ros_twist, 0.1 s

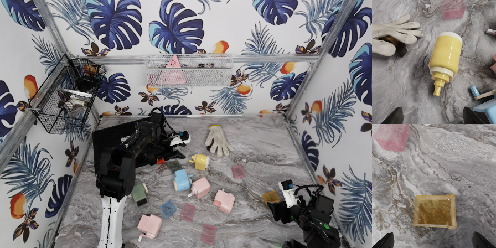R 203 -326 69, 69 16 -71, 23 -97 1, 82. L 437 59 103, -1 -76 -65, -100 7 -6, 62. Camera -96 56 872, 67 -1 -74, -2 -100 0

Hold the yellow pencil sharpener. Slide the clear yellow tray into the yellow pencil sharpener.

right_twist: {linear: {x: 0.000, y: 0.000, z: 0.000}, angular: {x: 0.00, y: 0.00, z: 0.00}}
right_gripper: {position: 0.082}
left_twist: {linear: {x: 0.010, y: -0.028, z: 0.001}, angular: {x: 0.03, y: 0.02, z: -0.23}}
left_gripper: {position: 0.062}
